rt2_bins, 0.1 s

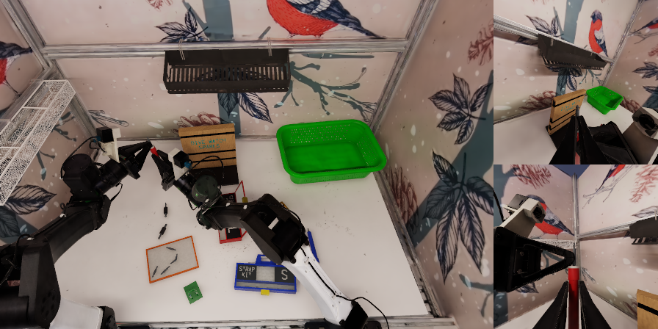R 430 198 259, 56 71 42, 79 -61 -3, 13. L 433 220 299, 78 -62 4, -61 -75 25, 5. Camera -116 -58 876, 63 0 -77, -2 -100 -1

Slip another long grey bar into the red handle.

0 128 128 128 128 128 128 255 128 128 128 128 128 129 201
